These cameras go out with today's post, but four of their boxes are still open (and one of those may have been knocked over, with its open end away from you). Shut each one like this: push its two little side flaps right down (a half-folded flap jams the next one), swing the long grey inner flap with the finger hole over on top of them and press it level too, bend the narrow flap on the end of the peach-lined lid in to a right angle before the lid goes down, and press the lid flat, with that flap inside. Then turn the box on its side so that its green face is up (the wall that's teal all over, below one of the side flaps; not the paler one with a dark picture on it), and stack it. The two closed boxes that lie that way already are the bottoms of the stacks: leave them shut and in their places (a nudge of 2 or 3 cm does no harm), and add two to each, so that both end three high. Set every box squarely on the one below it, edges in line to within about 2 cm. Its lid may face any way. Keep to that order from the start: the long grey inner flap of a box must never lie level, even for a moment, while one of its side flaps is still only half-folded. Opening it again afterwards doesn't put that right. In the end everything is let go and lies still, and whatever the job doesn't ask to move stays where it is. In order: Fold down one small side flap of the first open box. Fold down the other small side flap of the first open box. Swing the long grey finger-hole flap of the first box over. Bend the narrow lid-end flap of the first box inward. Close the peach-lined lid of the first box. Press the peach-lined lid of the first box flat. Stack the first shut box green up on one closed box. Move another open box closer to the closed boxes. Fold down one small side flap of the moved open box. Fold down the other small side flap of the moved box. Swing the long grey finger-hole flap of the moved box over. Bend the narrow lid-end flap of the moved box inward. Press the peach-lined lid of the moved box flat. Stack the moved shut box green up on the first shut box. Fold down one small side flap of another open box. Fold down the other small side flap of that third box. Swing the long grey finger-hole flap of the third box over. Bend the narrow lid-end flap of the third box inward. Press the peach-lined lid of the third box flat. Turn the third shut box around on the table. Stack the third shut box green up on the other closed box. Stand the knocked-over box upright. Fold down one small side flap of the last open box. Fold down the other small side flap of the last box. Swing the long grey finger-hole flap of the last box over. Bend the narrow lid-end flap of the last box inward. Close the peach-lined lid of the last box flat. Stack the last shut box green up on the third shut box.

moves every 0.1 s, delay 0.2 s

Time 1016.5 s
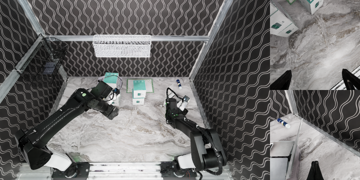C551 R584692370568541561568496426000 L468669348526592531577500436092

R481490523498503499500
R483502524499503499500
R481511527501502500500
R484513523
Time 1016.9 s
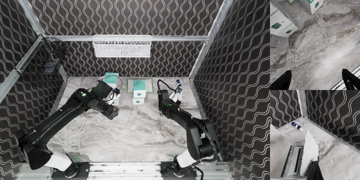C551 R574686380566541563569497428000 L468669348526592531577500436092

R487519521503501501500
R489522521506501502500
R493525516505501501500
R497527508502500500500
